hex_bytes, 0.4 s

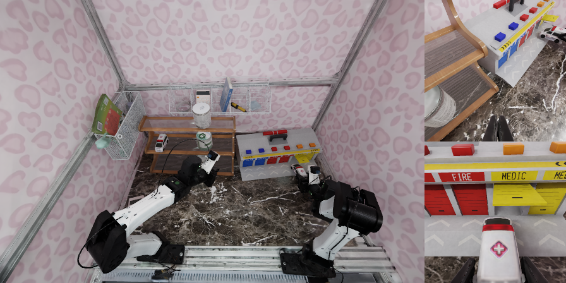R 434 831 489, -10 31 95, 99 2 10, 43. L -15 693 450, 64 49 59, 69 -2 -72, 0. Camera 898, -4 74 67, 100 5 0

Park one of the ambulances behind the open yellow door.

8058D08387DA7FE80EFFF7F38058057F77F0801FFF
